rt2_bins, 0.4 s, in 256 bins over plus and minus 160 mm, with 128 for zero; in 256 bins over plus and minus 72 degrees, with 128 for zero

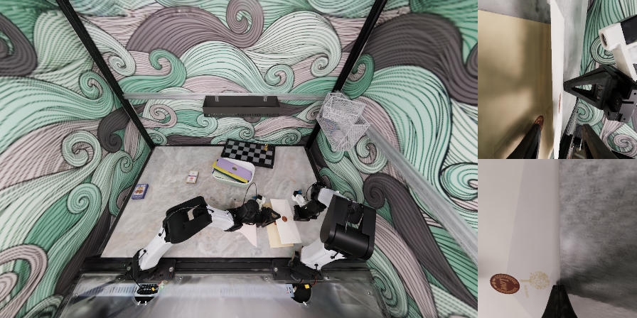R 213 -351 14, -2 29 -96, 8 -95 -29, 0. L 207 -245 36, 9 -93 -36, 5 -36 93, 44. Camera -59 -63 801, 65 0 -76, 0 -100 0

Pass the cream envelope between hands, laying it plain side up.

0 121 124 134 125 132 128 255 129 112 131 126 128 128 255
